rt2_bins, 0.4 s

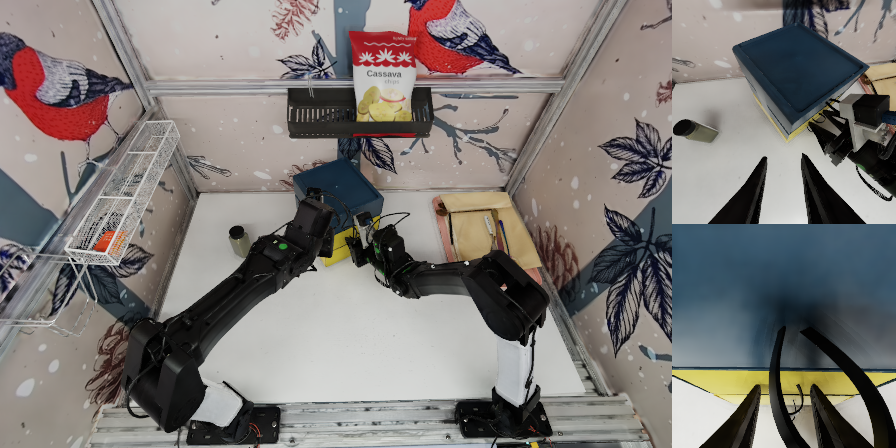R 450 11 117, 82 44 -36, 48 -88 1, 52. L 368 118 245, 76 -12 -64, -16 -99 0, 33. Camera -133 85 883, 64 -2 -77, -2 -100 1

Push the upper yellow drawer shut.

0 125 126 128 128 128 128 115 162 116 140 128 127 111 179
